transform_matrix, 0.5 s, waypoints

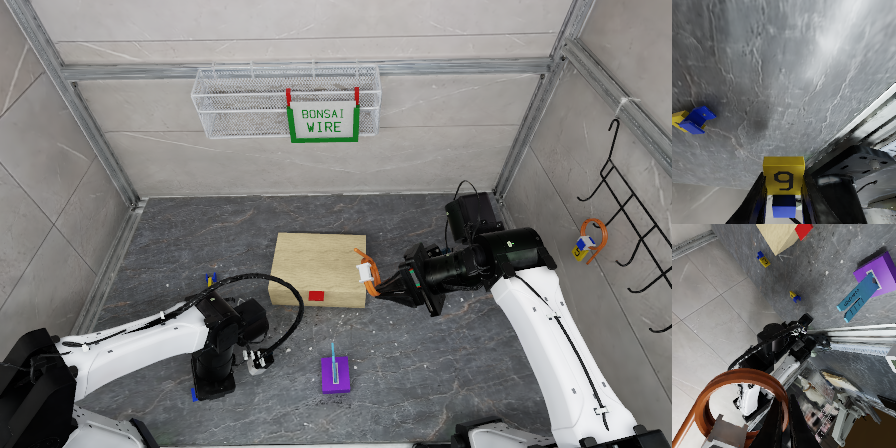R 209 -134 319, 10 82 -57, -58 -42 -70, 7. L 133 198 84, -11 28 -95, -93 -36 0, 27. Camera -129 -58 885, 65 0 -76, -1 -100 -1
right matrix: 0.811 -0.577 0.097 0.209 -0.396 -0.418 0.818 -0.134 -0.432 -0.701 -0.567 0.319; gripper: 0.007
left matrix: 0.338 -0.935 -0.109 0.133 -0.892 -0.356 0.280 0.198 -0.300 0.003 -0.954 0.084; gripper: 0.027

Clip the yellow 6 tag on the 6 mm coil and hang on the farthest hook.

right matrix: 0.811 -0.578 0.093 0.209 -0.393 -0.420 0.818 -0.133 -0.433 -0.700 -0.568 0.320; gripper: 0.000
left matrix: 0.342 -0.932 -0.120 0.130 -0.884 -0.363 0.295 0.199 -0.318 0.006 -0.948 0.091; gripper: 0.000
